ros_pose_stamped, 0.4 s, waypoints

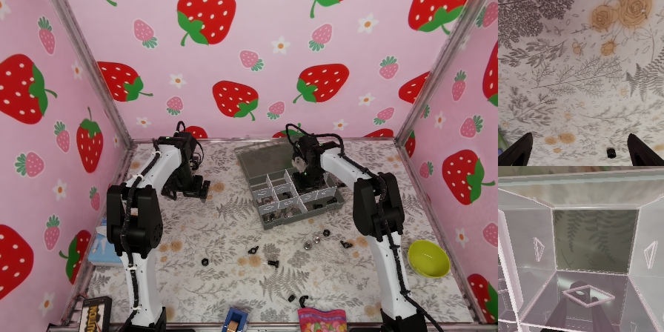R 475 -128 30, 11 18 -98, 28 -95 -14, 27. L 402 256 102, 0 0 -100, -12 -99 0, 95. Camera -124 46 900, 64 1 -77, 0 -100 -2
right_pose: {position: {x: 0.4753, y: -0.1283, z: 0.0303}, orientation: {x: -0.985, y: -0.139, z: -0.069, w: 0.080}}
right_gripper: {position: 0.0266}
left_pose: {position: {x: 0.4018, y: 0.2560, z: 0.1021}, orientation: {x: -0.998, y: 0.060, z: 0.002, w: 0.002}}
left_gripper: {position: 0.0955}

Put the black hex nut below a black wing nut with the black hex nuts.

right_pose: {position: {x: 0.4464, y: -0.1479, z: 0.1250}, orientation: {x: -0.991, y: -0.094, z: -0.068, w: 0.068}}
right_gripper: {position: 0.0256}
left_pose: {position: {x: 0.4017, y: 0.2560, z: 0.1022}, orientation: {x: -0.998, y: 0.060, z: 0.002, w: 0.002}}
left_gripper: {position: 0.0956}
